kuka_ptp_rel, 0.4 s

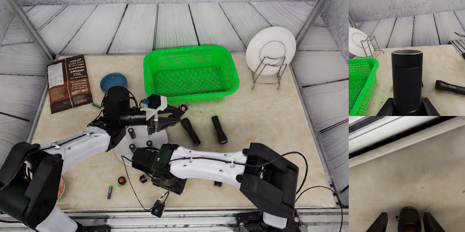R joints 64 110 73 -55 0 -90, 146 0 23, -1 -1 -100, 44 90 -1, 42. L joints -29 102 55 33 59 18, 318 -32 194, 2 -99 -14, -99 -1 -10, 27. Camera -24 -5 800, 49 -3 -87, -8 -100 -1

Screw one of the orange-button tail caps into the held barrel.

R: PTP_REL {A1 -0.08, A2 0.15, A3 0.24, A4 -0.32, A5 -0.22, A6 0.04}
R: GRIP(32.7)
L: GRIP(0.0)
